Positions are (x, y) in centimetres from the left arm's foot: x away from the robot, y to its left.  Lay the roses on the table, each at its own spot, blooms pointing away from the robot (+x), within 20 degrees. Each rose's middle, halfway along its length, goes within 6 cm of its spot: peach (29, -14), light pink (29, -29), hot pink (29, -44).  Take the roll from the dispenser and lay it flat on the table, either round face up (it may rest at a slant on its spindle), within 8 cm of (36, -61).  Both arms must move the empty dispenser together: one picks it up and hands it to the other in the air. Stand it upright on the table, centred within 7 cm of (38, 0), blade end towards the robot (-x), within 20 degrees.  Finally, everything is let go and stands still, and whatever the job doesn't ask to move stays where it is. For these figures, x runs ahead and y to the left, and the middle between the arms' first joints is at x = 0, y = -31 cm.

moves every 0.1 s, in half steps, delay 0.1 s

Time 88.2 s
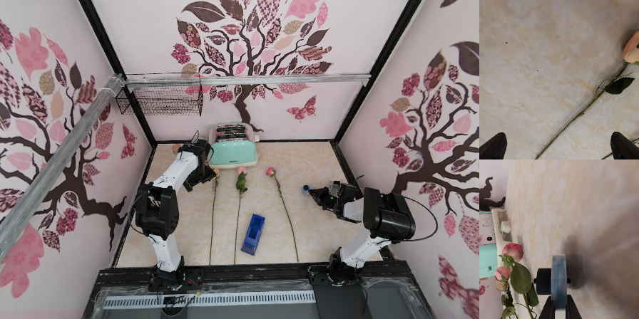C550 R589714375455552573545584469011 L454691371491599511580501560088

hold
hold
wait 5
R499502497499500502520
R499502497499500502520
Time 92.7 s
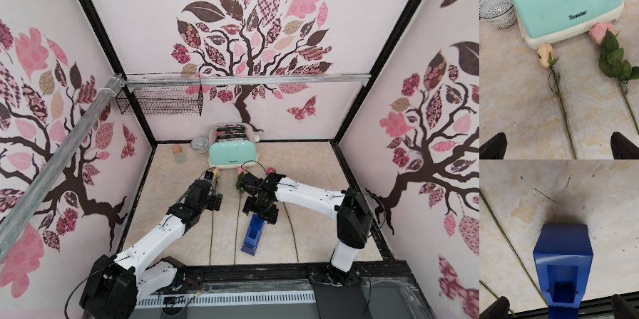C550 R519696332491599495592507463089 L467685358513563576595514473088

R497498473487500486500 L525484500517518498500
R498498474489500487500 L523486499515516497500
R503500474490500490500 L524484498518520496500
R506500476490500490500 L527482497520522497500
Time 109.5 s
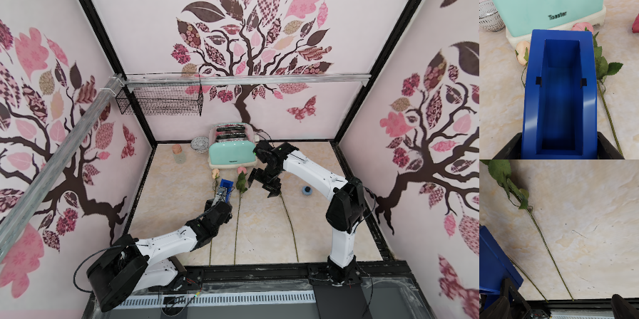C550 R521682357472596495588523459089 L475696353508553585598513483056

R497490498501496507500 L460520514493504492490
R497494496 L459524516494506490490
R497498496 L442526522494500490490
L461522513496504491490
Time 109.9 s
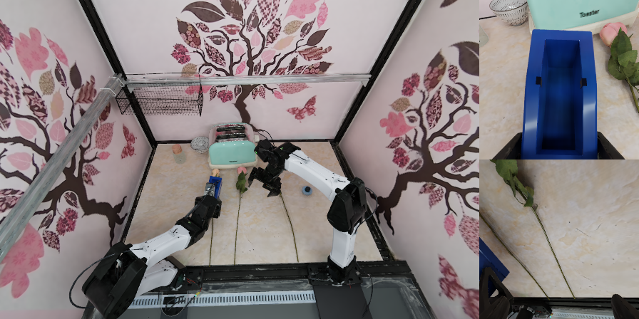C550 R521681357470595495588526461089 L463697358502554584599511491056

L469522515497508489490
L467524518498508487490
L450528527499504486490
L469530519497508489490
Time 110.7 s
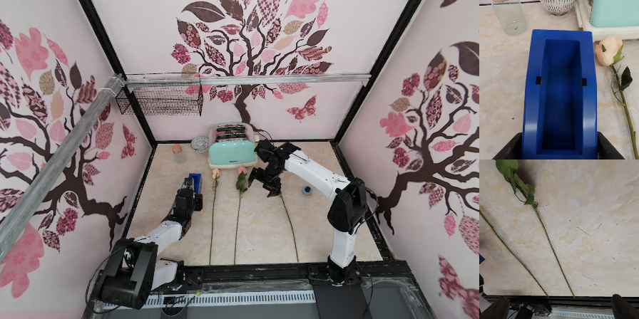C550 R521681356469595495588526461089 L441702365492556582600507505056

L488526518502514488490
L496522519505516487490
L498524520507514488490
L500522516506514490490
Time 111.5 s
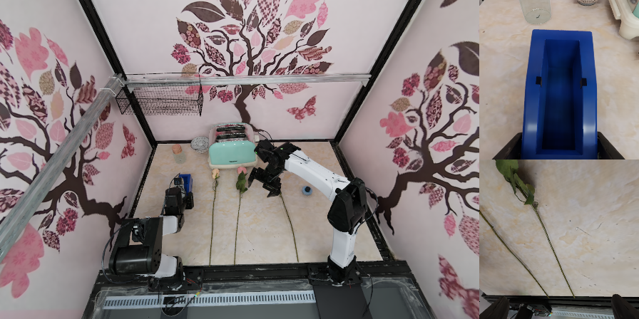C550 R521681356469595495588526461089 L432708369490557582600505509056

L522524501503516490490
L522524498503514490490
L523524497503514490490
L524524495503514490490
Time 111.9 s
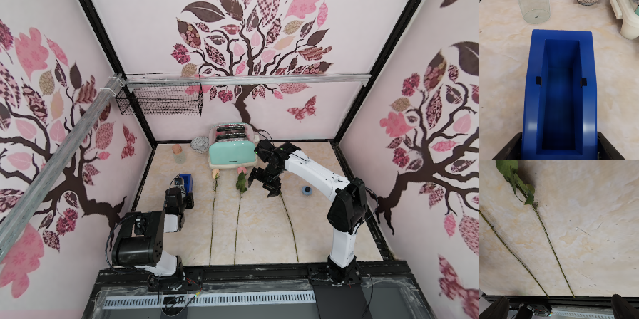C550 R521681356469595495588526461089 L432711370490556582600505508056

L522518494503514490490
L523516492501514489490
L524518490499514490490
L524518490499514490490
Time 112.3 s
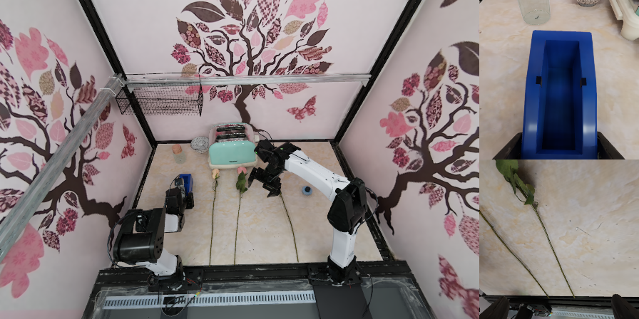C550 R521681356469595495588526461089 L432711371490555583600505509056

L524518490499514490490
L524518490499514490490
L524518490498514492490
L523518492495512493490
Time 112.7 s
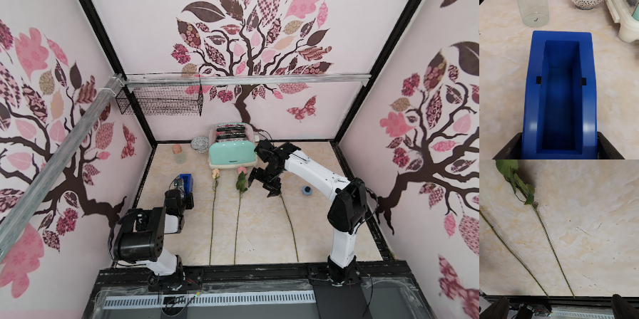C550 R521681356469595495588526461089 L432711371492552585600503507056

L523518492492510493490
L517516491491508495490
L515516490491506495490
L510516490492504498490
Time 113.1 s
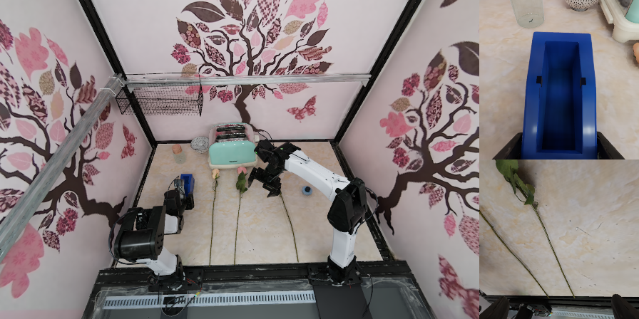C550 R521681356469595495588526461089 L433711371497552585600501503056

L505514491494502499490
L502512492494500499490
L502512492494500499490
L502512492494500499490
L502512492494500499490
L502512492494500499490
L502512492494500499490
L502512492494500499490
L502512492494500499490
L502510492
L502510492
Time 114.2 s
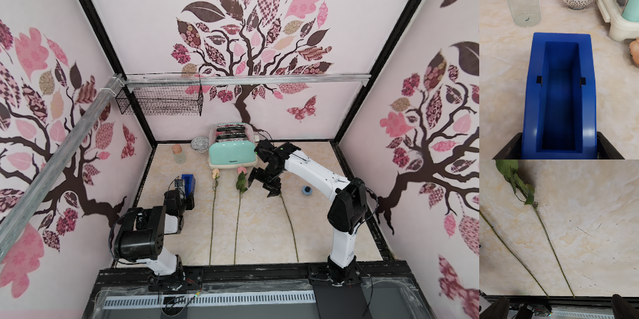C550 R521681356469595495588526461089 L433711371497553585600501503056

L502510492
L501510494
L501508494
L500508496
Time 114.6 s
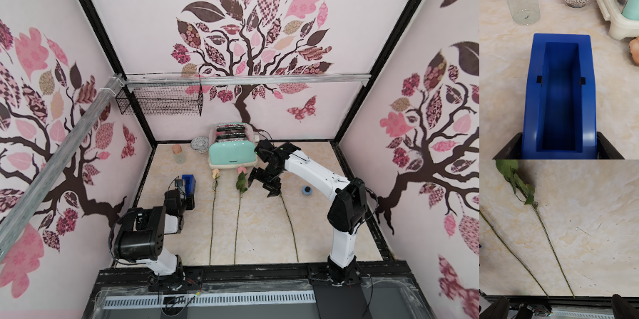C550 R521681356469595495588526461089 L434711370497554584600500503056

L500508496
L500506496
L500506496
L500504496
L500504496
L500506496
L499504497
L499504497
L499504497
L499504497
L499504497
L499504497
L499504497499500502533
L499504497499500502533
L498502499500500500527
L483466530516494504500
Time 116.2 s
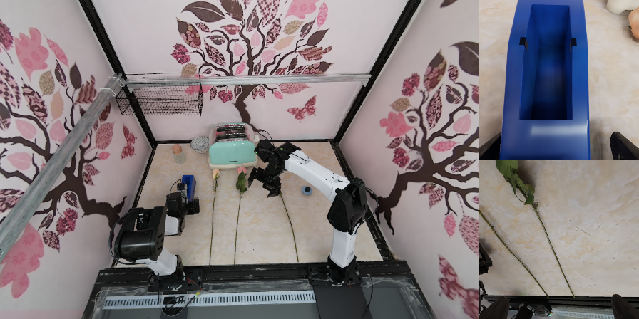C550 R521681356469595495588526461089 L436719364501563577600498500088

L481450542524494506500
L484450541524494506500
L487442536522496505500
L489440524517496503500
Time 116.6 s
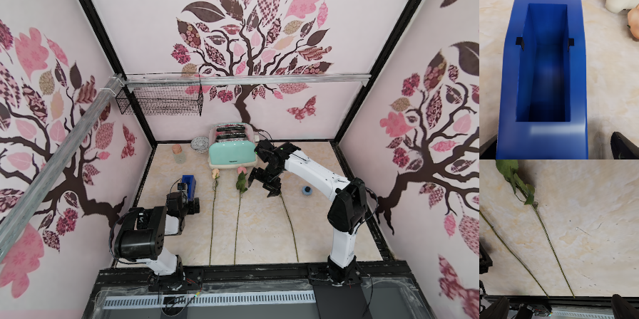C550 R521681356469595495588526461089 L436716367501560580600499500088

L490418510512496502500
L491402500508496502500
L491392491
L492400482
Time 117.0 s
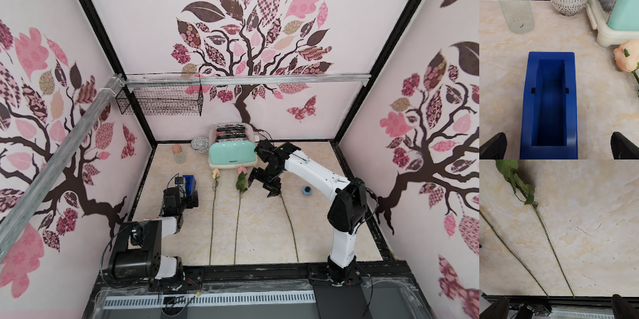C550 R521681356469595495588526461089 L436699370500551586600500500088

L493440476488496500500
L491472475486496501500
L492506477484496500500
L492512482488496500500
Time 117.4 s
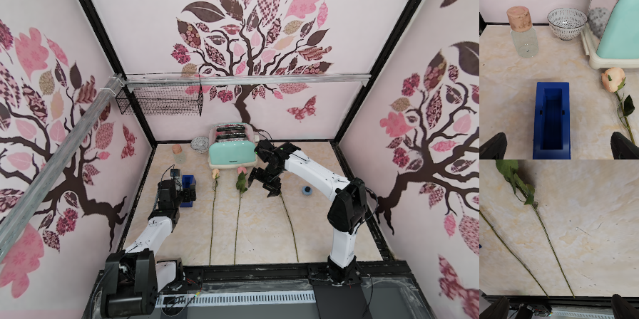C550 R521681356469595495588526461089 L436690368500553585600499500088

L490500492495496502500
L491490500
L490484501
L489482503506496501500
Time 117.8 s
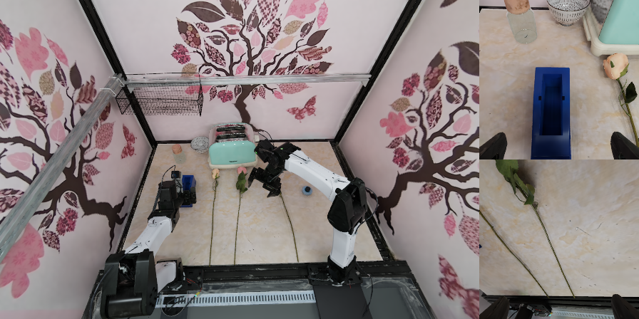C550 R521681356469595495588526461089 L436692366500557582600499500088

L491484504506496501500
L494486503
L498490503
L499494502
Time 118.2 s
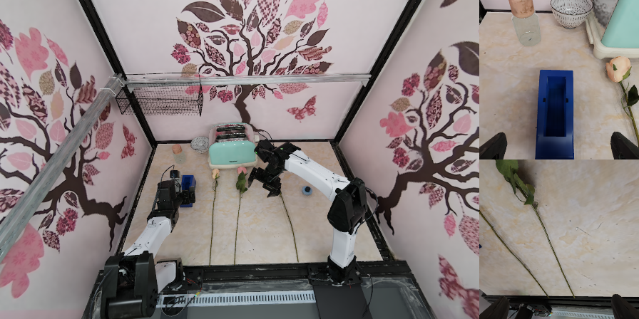C550 R521681356469595495588526461089 L435691367498556583600500502088

L501496503
hold
hold
hold
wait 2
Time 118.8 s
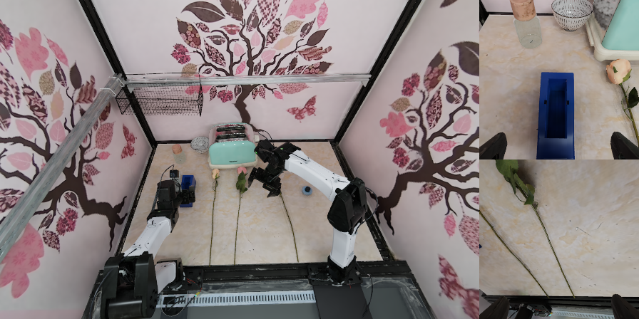C550 R521681356469595494588526461089 L435690367498555583600500502088

hold
hold
hold
hold
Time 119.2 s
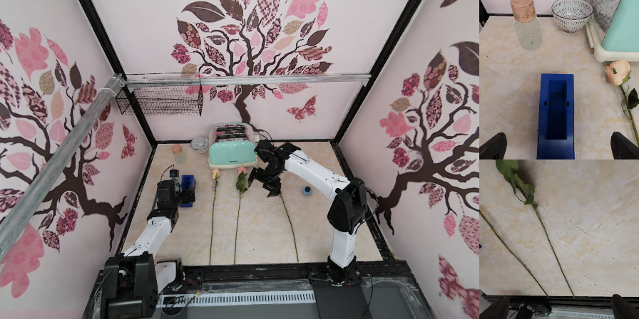C550 R521681356469595494588526461089 L435690367498555584600500502088

hold
hold
hold
hold
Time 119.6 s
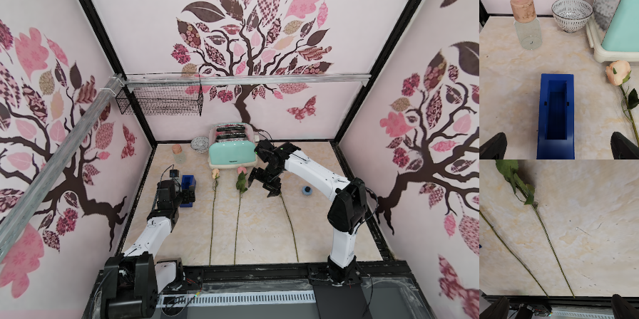C550 R521681356469595494588526461089 L435690367498555584600500502088

done
